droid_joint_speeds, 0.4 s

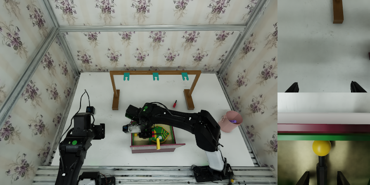R joints 57 119 97 -67 -1 -30, 222 32 78, 2 3 -100, 100 -7 1, 38. L joints -5 48 46 -49 0 0, 238 280 182, 63 -6 -77, -10 -100 0, 70. Camera -109 95 891, 61 -6 -79, -10 -99 0

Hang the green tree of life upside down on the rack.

[0.00, 0.02, 0.02, -0.03, 0.00, 0.01, 1.00, 0.00, 0.00, 0.00, 0.00, 0.00, 0.00, 0.28]
